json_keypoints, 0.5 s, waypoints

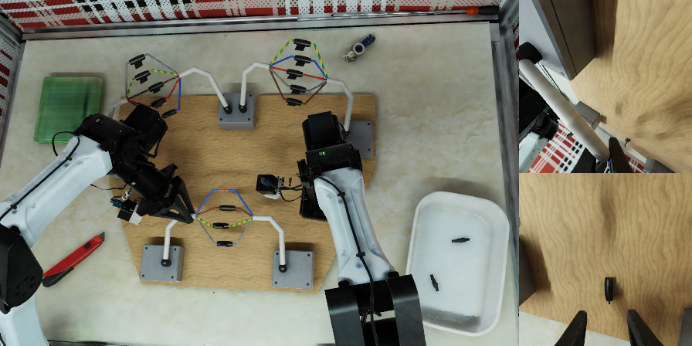R 306 -222 68, 0 17 -99, 99 -13 -2, 35. L 283 25 84, -48 -51 -71, 85 -5 -53, 10. Camera 123 -238 942, 26 14 -95, 0 -99 -14
{"right": {"points": [306.2, -242.9, 186.0, 278.5, -218.6, 68.5, 333.5, -226.0, 67.1]}, "left": {"points": [340.3, 86.6, 170.3, 295.5, 24.7, 76.5, 270.1, 26.2, 92.5]}}

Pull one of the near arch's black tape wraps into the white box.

{"right": {"points": [304.2, -241.7, 146.5, 275.3, -217.6, 29.2, 330.7, -225.1, 27.3]}, "left": {"points": [340.4, 86.8, 169.9, 291.3, 25.0, 79.0, 274.4, 26.0, 89.6]}}
